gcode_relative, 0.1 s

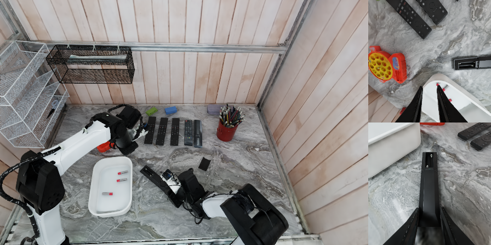R 256 -55 19, 44 61 -66, 80 -60 -2, 40. L 386 126 128, 26 2 -96, -70 -68 -21, 28. Camera -86 -97 879, 64 -1 -77, 2 -100 3

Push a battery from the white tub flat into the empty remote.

T1 G91 G1 X0.0 Y-0.4 Z0.1 A0.0 B0.0 C0.0 S27.5
T2 G91 G1 X-11.2 Y4.7 Z2.8 A0.6 B1.5 C-3.6 S27.2
